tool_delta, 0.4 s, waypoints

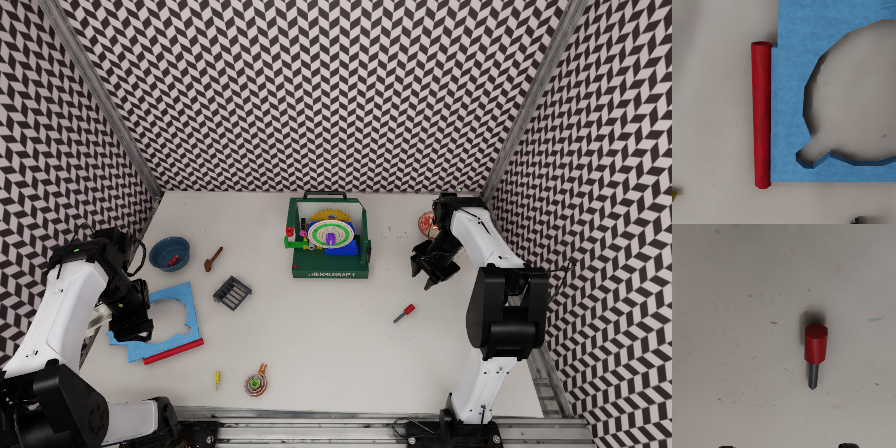R 216 749 440, -23 97 -8, 59 8 -80, 40. L -420 711 308, -5 100 -3, -44 0 90, 67. Camera 870, 0 77 64, 100 0 0

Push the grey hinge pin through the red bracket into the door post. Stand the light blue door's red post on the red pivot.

R501514512492498503501 L503494497501501501501
